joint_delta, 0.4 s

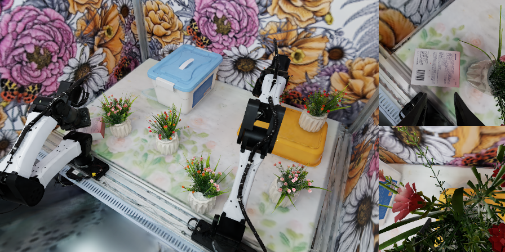R joints 7 129 119 -42 -11 5, 575 -194 159, 58 26 -77, 18 -96 -20, 36. L joints 19 16 32 -75 -14 -24, 91 374 115, 41 37 -84, 71 -70 3, 45. Camera -265 -341 810, 59 35 -73, 51 -86 0

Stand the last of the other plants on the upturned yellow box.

R522408444505482470501 L500500500500500500499
